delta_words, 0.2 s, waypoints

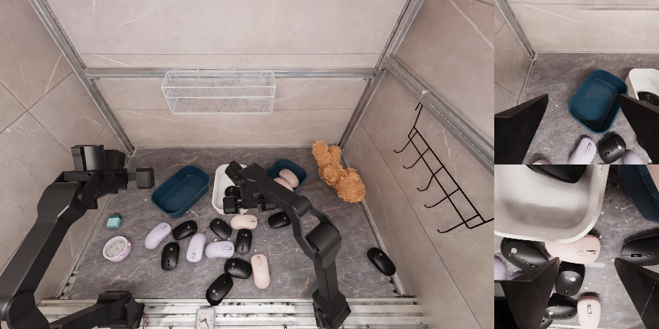R 11 713 365, 0 100 4, 99 -1 11, 68. L -364 520 401, 0 65 76, 100 -1 0, 86. Camera 803, 0 76 65, 100 0 0

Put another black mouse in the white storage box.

R left 11 down 4 near 35 tipnear 1 cw 7 open 1 L tipaway 0
